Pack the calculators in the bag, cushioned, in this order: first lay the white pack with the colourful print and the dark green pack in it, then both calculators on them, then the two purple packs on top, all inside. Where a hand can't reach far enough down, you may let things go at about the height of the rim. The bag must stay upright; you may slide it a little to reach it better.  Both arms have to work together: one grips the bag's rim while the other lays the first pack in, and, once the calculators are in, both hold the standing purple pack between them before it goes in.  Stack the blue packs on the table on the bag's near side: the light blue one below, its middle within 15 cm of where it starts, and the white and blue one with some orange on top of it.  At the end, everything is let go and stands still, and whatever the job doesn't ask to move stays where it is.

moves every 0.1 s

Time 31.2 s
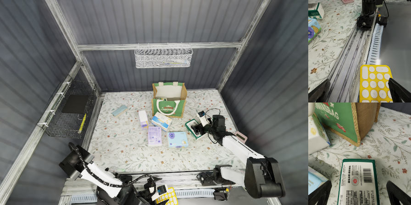C552 R574701360463564567587500549089 L513706261581552528530504405090

R500502499 L499507481496501496500
R500502499 L500503490496499496500
L500502492497498496500
L499502492497499497500
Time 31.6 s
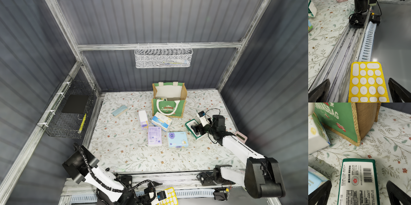C552 R574702360463564567587500549089 L513708256582551524527502404090

L499503491498500497500
L500501493498499497500
L500500494498499497500
L500500495498499498500
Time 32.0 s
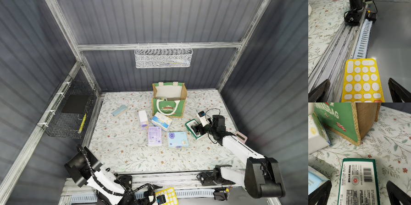C552 R574702360463564567587500549089 L513709253583551522525502403090

L500499494498499497500
L501500494498499498500
L501498496498499497500
L502496499497498497500
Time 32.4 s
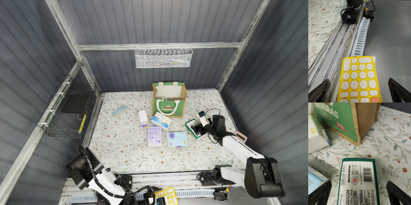C552 R575702360463565567587500548089 L513711251583552521523502403090

L503494500497498497500
L502495501498497497500
L502495501498498497500
L502495501498498497500
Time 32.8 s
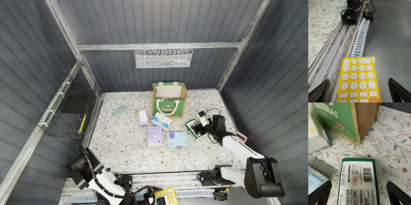C552 R575702360463565567588500548089 L513710251583551521524501403090

L502496500498498498500
L501497501
L501498500
hold
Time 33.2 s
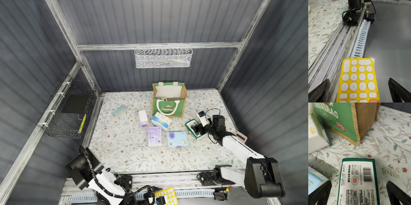C552 R575702360463565567588500548089 L513710251584550522525500403090

hold
hold
R499507500
R498515500500499500500
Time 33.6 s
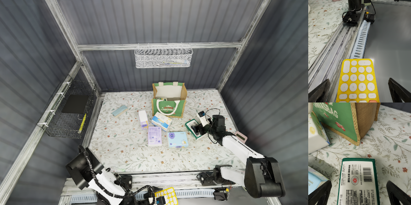C552 R575702360463565567588500548089 L513710251584550522526499403090

R498522500
R499527498
R499520497
R499515499
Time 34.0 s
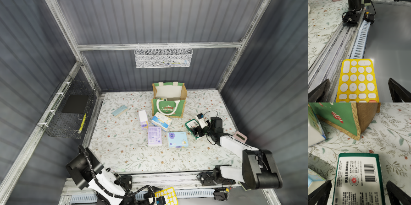C552 R575709360463566565588501548089 L513709251584550522526499403090

R499512501504499500500
R499516499
R499514497
R499510498
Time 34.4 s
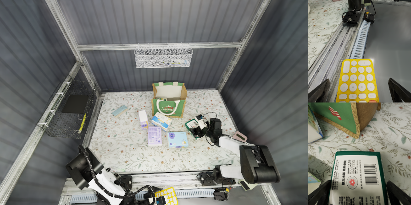C552 R575713360463566566588501548089 L513709251584550522526499403090

R499508499
R499511497
R499514495
R499514494
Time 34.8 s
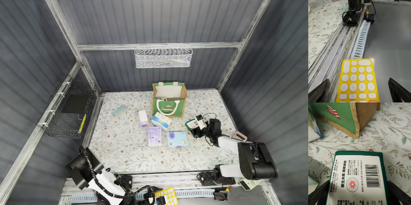C552 R575715361463565567588500548089 L513710251584550522526499403090

R499511495
R499507496
R499505496
R498505495
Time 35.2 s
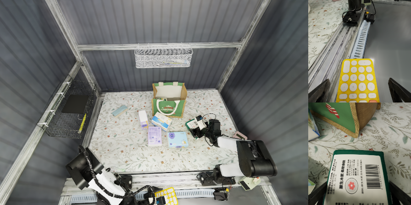C552 R575716361463564567588500548089 L513710251584550522526500403090

R498505494
R499505494
R499506493
R499505494
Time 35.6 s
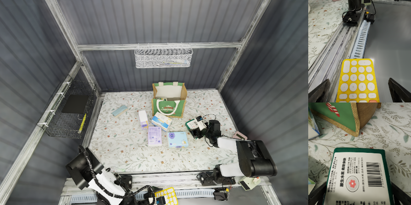C552 R575717360463564567588500548089 L513710251584550522526500403090

R499502497
hold
hold
hold
R498500499500499500460
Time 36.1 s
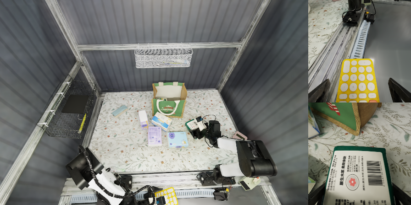C552 R575717360463564567588500548084 L513710251584550522526500403090

R498500499500499500460
R499500499500500500460
R499500500500500500460
R499500500500500500460
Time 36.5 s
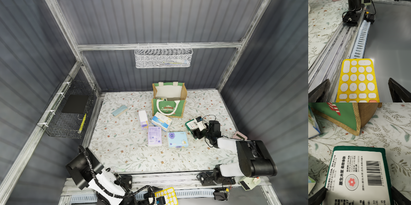C552 R575718360463564567587500549079 L513710251584550522526500403090

R499486499
R499472498
R497450495499503500490
R495432497500505500490
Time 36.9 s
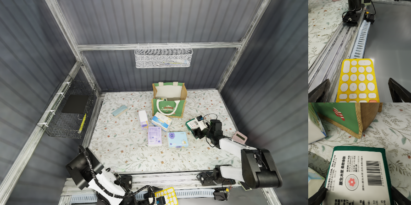C552 R573709358462563568587499549079 L513710251584550522526500403090

R495426496499507500490
R497431492496510500490
R499439490492512500490
R499440490491513500490
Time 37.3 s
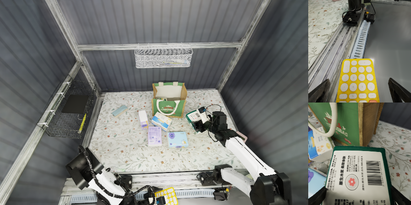C552 R569684358464561571589498546079 L513710251584550522526500403090

R498438495492514500490
R498435499494515499490
R496436507495517499490
R495440514495519499490
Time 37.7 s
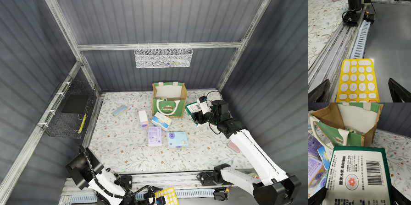C552 R564661360469563572592500539079 L513710251584550522526500403090

R493449523495520499490
R493456530496520499490
R495468533498520499490
R496476533499518499490
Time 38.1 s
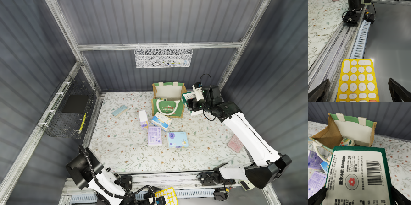C552 R557649371479566572596501528079 L513710251584550522526500403090

R497483533500517499490
R496484535501516500490
R494488537503515500490
R494490538503514500490
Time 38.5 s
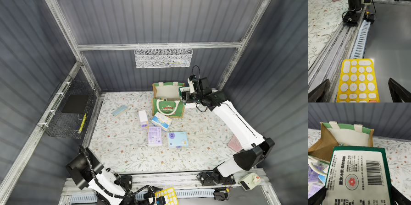C552 R552648382487568573598500517079 L513710251584550522526500403090

R494493539503513500490
R494494540504512500490
R494497539504512500490
R493499538504511500490
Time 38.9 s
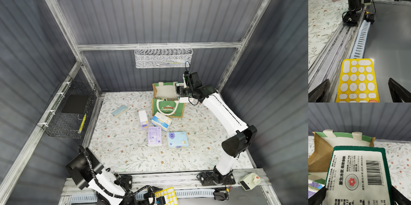C552 R547651395492568573599500510079 L513710251584550522526500403090

R494499536504511500490
R496498531504510500490
R499497525504509500490
R502493515504508500490
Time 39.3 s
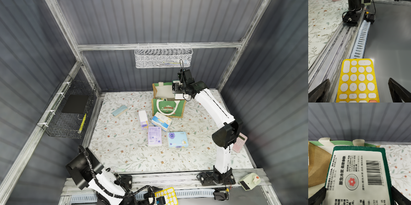C552 R543655405496568573600500505079 L513710251584550522526500403090

R502492513504507499490
R502491512504507499490
R501492513505507499490
R502495512504506499490
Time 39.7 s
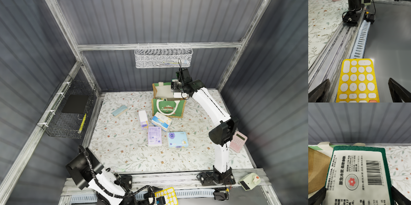C552 R542656408497567574600500503079 L513710251584550522526500403090

R503496511503506499490
R503493512504506500490
R503492511504506500490
R504493509504506500490
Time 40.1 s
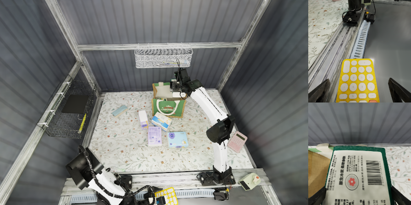C552 R541657411498567574600500502079 L513710251584550522526499403090

R505492507503506499490
R506491505503506499490
R506489504504505499490
R506490503504505499490
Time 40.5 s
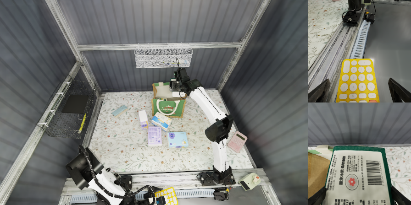C552 R541658412498567574600500502079 L513710251584550522526499403090

R506490502503505499490
R506490502503505499490
R505491502503504500490
R503495502502503500490
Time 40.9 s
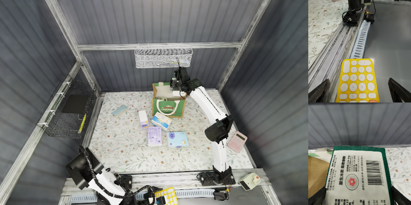C552 R542655412501565576600500498079 L513710251584550522526499403090

R502499501
hold
hold
hold
